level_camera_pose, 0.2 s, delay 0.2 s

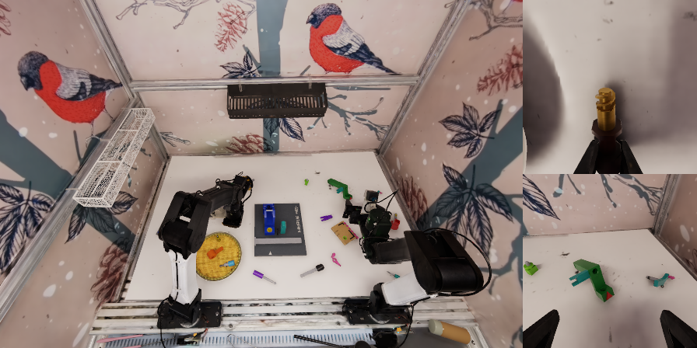R 382 778 487, 11 29 95, 99 0 -12, 89. L -123 869 447, -3 100 2, 13 -1 99, 19. Camera 883, -1 77 64, 100 1 0
R596694372511529595599500488089 L469717362497600502513499599019

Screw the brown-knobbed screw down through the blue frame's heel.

L469710361498600501513499599000
